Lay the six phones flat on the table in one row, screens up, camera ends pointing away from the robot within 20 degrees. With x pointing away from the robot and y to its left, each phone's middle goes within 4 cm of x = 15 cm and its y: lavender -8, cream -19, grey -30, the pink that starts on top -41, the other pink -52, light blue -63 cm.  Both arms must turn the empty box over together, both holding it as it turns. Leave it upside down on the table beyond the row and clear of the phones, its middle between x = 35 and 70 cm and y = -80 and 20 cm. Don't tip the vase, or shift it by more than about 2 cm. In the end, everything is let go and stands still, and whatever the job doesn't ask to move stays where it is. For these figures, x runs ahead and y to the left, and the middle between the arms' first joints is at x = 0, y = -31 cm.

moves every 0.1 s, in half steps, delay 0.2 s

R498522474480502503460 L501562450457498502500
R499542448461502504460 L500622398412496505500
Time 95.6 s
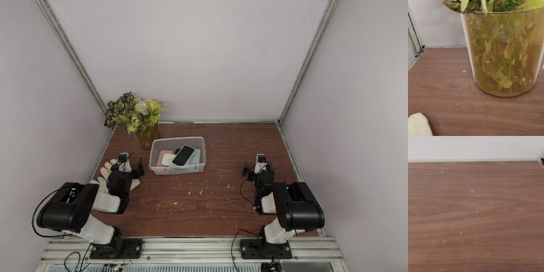C549 R561693375507526596600499493094 L402687376488516598599510511094

R470522442445498510475 L518598341389506507500
R445510446435496516495 L537570302375518509500
R399508480424488521500 L579514306380544508500
R375518502413486524500 L617454311388568505500
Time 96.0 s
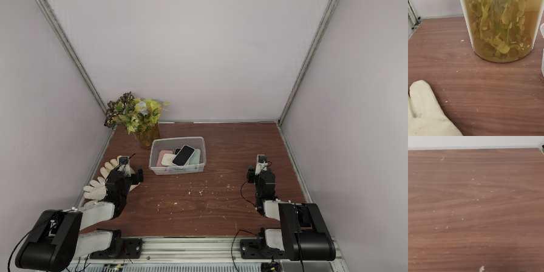C549 R561692371507534594600500493053 L403691369488534593599513508094

R369540507403486516500 L650412312388586503500
R376548499399490512500 L670390309385600502500
R379538487398492503500 L655402332401592503500
R378522485397494498500 L626422364418578506500
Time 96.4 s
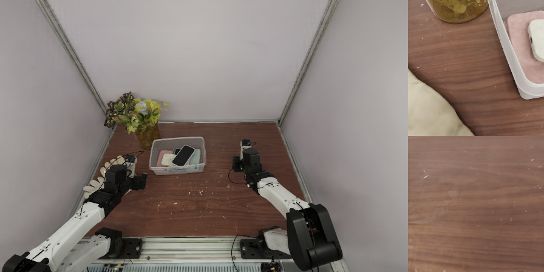C549 R537686377490565576599510505051 L417683355506565576597514481094

R374512493402494492500 L566470404443546507500
R376510496406496487500 L512518442464518509500
R395504512435496488500 L491526460479506508500
R413498526461496494500 L495510476490504503500
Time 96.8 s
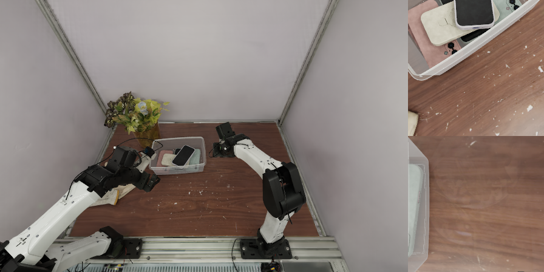C549 R516685385485587546599513507051 L438666344529582549584503445094

R463502500474500494500 L498504484494504502500
R493504483481502494500 L499502488
R509510469484502495500 L500500490
R507508475486502495500 L500500490
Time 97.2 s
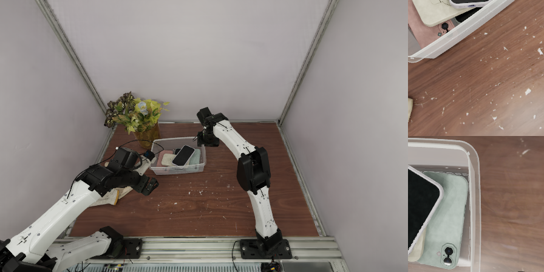C549 R497684395485595527599514508051 L437669340527587542583501445094

R503506483490502497500 L500500493
R501504487493502498500 L501498494
R500506493 L500496497
R499506496 L500496500
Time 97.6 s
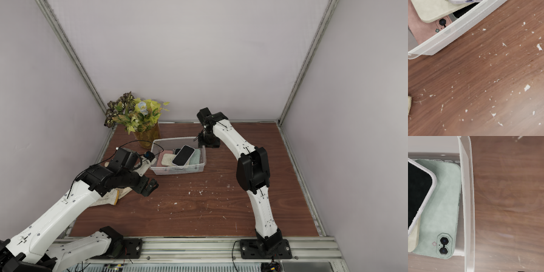C549 R499684393487596523599512507051 L436670339527587541583501444094

R497504500 L501496502
L501496502
L501496502
L501496502
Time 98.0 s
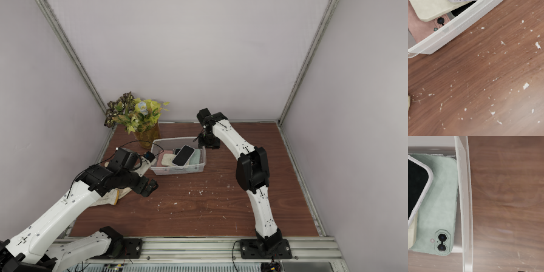C549 R499685392488597521599511506051 L436670339527588540582501443094

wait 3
R493506508504500502500
R486514515505500504500
R476538525505500504500
R472564530504500502500
R476586525
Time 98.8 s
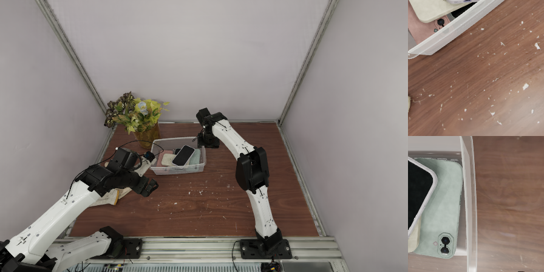C549 R498685393486596523599512506051 L437669339527587540582501443094

R483596520
R491576514499500498500
R494556512500500500500
R498532507
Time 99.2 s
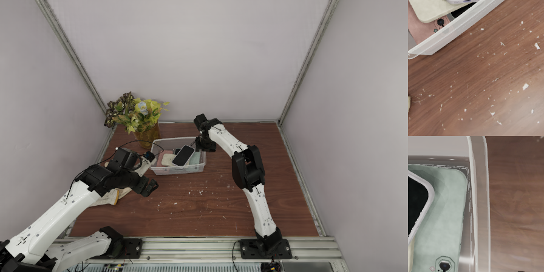C549 R494697395487597522599512506051 L437669339527587540582501443094

R500518500500500500500
R502512499499500498460
R502508499499500498460
R502508499500500500468
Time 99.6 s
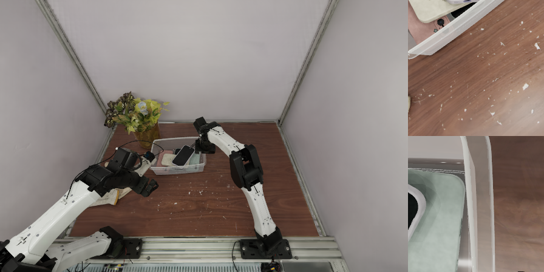C549 R494701396487597522599512506051 L437669339527587540582501443094

R500506500498500501488
R496506498500498503492
R497506500498498501492
R497506500498500501492
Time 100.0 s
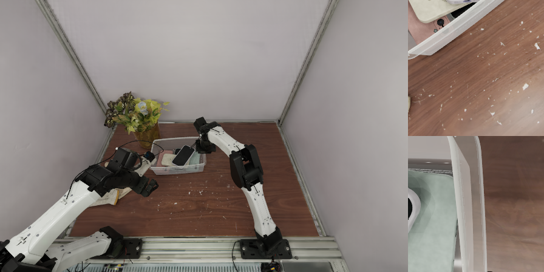C549 R495702396488597522599511506008 L437669339527587540582501443094

R503504498501500502492
R508502497502502503492
R525500487502506503492
R544498475502512503493
R566498462500516500493
R582496450496518495493
R595498443492518493493
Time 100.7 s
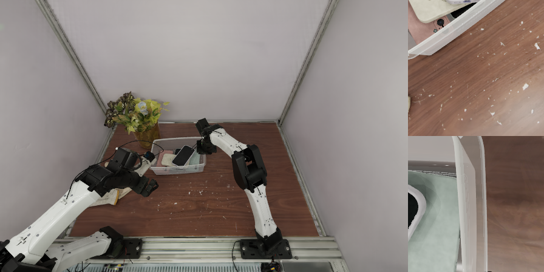C549 R495702396483595525599515507008 L437669339527587540582501443094

R605498441491518491493
R610498437490518490493
R615498433489520491493
R614498432489520491493 L521500522503496500500
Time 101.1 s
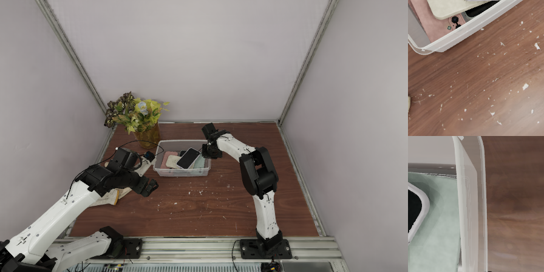C549 R503702389483594528599517500008 L437669339527587540582501443094

R614498432489520491493 L541500542504494499500
R609498433489520491493 L582508571502496503500
R605498433489520491493 L609516591500496507500
R590498440489518491493 L633522604498500511500
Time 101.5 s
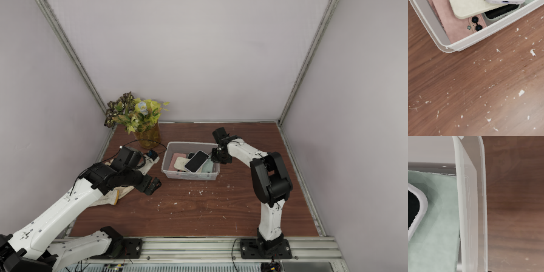C549 R514702383485595529598517494008 L440669340528587541582501442094

R575498447489514491493 L639526606498502514500
R557496459490510493493 L638526607497502517500
R544496465490508493493 L634530603497502520500
R539496469490508493493 L633534601499502516500
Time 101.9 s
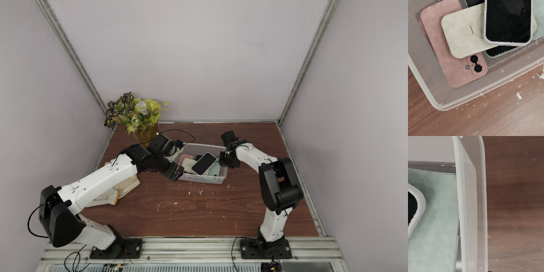C549 R524702377488595528598516488008 L464672357524590537579504439094

R538496470490508493493 L630542596501502514500
R538496470490508493533 L595570572501502512500
R538496470490508493533 L565596549501500509500
R538480457486506491540 L518608514495498511500
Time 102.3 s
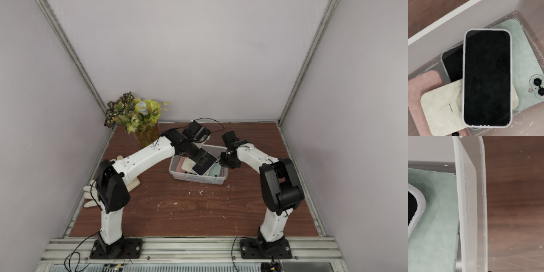C549 R525702376488595528598516487012 L491674376524589540577508437094

R521456457490500493521 L502600503494498509500
R521414455497490492513 L490578497493498510500
R521378457508480494500 L488558497493498510500
R546362441524462492535 L490544497494498509500
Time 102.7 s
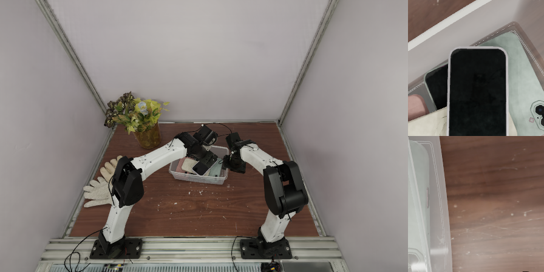C549 R530702369492598519598511483057 L497685379522589539576509436094

R573364420537446490534 L488540497494498509500
R590390400543442484518 L488540497494498509500
R588416396542440479500 L486540495494498509500
R565442426533456481500 L486540495494498509500
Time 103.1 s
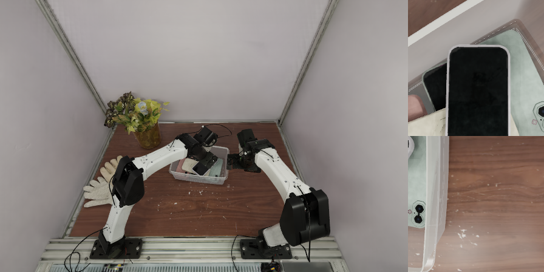C549 R537682360490596528599512494093 L497687379522590539576509436094

R545458457525472487500 L486540495494498509500
R515478489514480492500 L489536495494500509500
R498492504506484495500 L493526498496500508500
R489496513504486499500 L494514499
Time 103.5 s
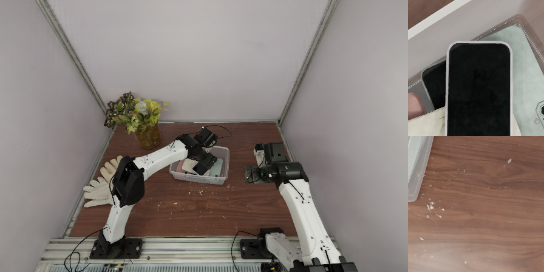C549 R552669344493589546599502511093 L496689379520590538576510436094

R489496515506488501500 L496504498
R489496515506490501500 L496498498
R489494515506490501500 L498498497
R490494517506492501500 L498498497
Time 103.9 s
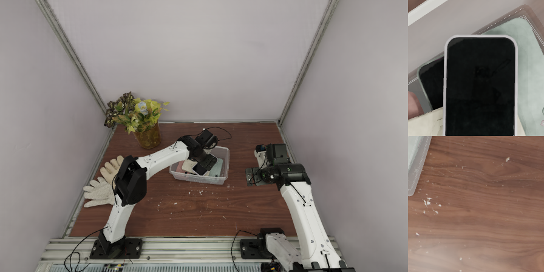C549 R553669343493589546599501515093 L495692379518591537576511436094

R493494515506496501500 L499498498
R497492512
R499494508 L500496500
R499494506 L500496500
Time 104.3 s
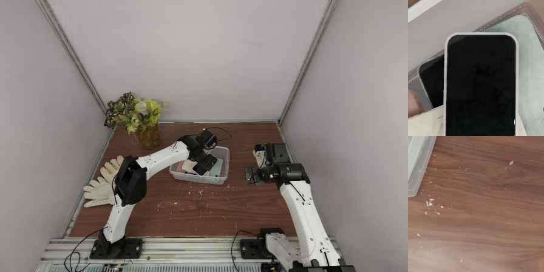C549 R552669344491588546598501518093 L495692378517592536576511436094

R500496503 L500496500
L501496502
L501496502
L500496500
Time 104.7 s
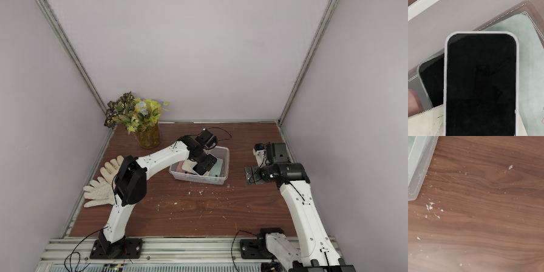C549 R552668345491588547598501518093 L495692378517592536576511436094

L508506507502500496500
L511516512504500492500
L513540515504500492500
L512562516502498493500
L511564515
L508566511499500496500
L502556506497500500500
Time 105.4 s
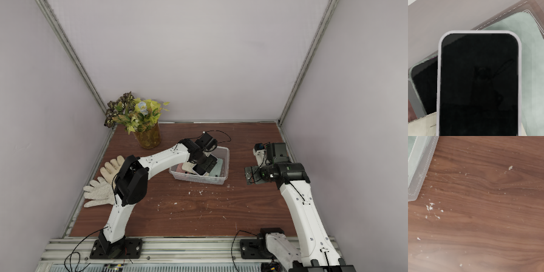C549 R552668345491588548598501518093 L495698379518591537576511436094

L498544504
L498528504
L499520506
L501512504
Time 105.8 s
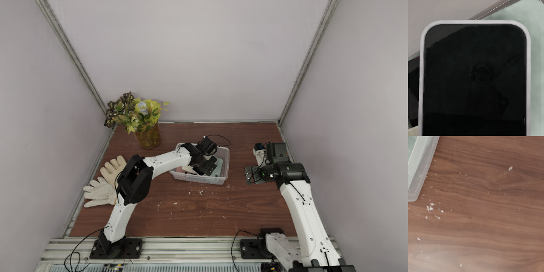C549 R552668345491587548598501518093 L495705379517591537576511436094

L501510504
L501510504
L501510504
L500512503
L498512504
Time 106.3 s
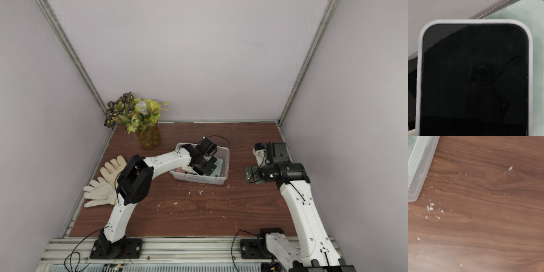C549 R552668345491587548598501518093 L495706379518591537577511437094

L497510502
L498506501
hold
hold
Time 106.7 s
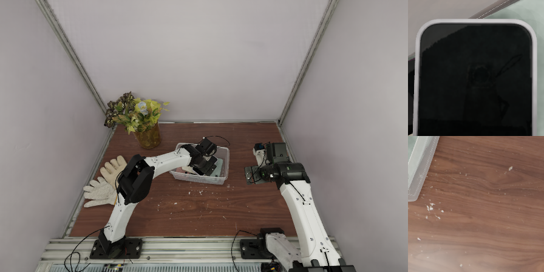C549 R552668345491587548598501518093 L495707379518591537577510437094

hold
L500498500498500501465
L500498500500500500465
L500498500500500500481
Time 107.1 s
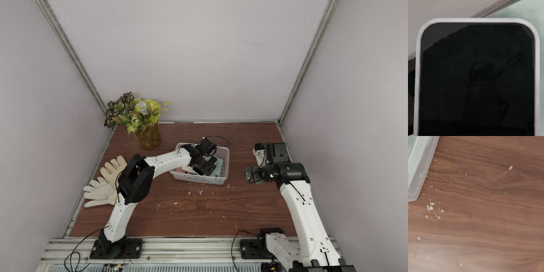C549 R552668345491588547598501518093 L495707379518591536577510437086

L502498499500500500485
L502498499500500500485
L502498499500500500485
L500490500
L500482500
L496444498
L494408495
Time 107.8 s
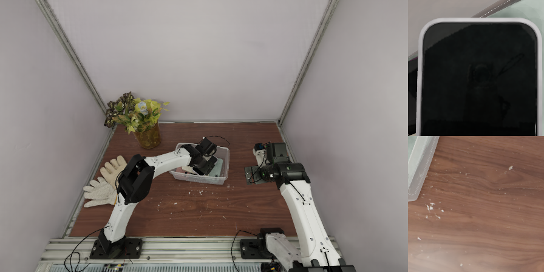C549 R552668345491588547598501518093 L495707379518591537577510437076

R478500514502490499500 L492370496
R458500528503480500500 L493342500505498494490
R409508552503458500500 L479330485507498492490
R376512571504442502500 L462326468507496492490
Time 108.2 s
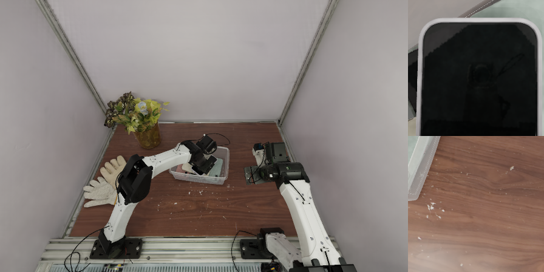C549 R550668345490588547598500520093 L494701378515594532576510436076

R344516582504428502500 L433342445509488491490
R335516583502422503500 L416358433511478487490
R335516579502420503500 L391398416512464486490
R334518574502418506500 L374434406512450486490
